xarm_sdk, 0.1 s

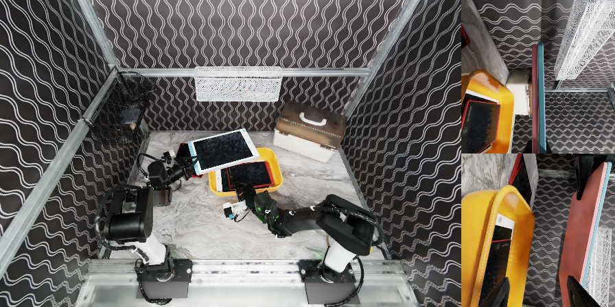R 297 33 135, 79 58 -20, 11 18 98, 59. L 397 205 195, 67 -74 -1, 2 1 100, 10. Camera -119 58 882, 62 0 -78, 1 -100 0
right.set_servo_cartesian([296.9, 33.1, 135.2, 101.5, 4.3, 127.3])
right.set_gripper_position(535)
left.set_servo_cartesian([396.6, 204.9, 195.5, 90.4, 1.0, 42.3])
left.set_gripper_position(93)

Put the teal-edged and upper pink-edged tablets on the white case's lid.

right.set_servo_cartesian([296.3, 40.3, 187.7, 90.2, 0.1, 129.0])
right.set_gripper_position(536)
left.set_servo_cartesian([396.5, 205.0, 194.8, 90.6, 0.8, 42.7])
left.set_gripper_position(0)
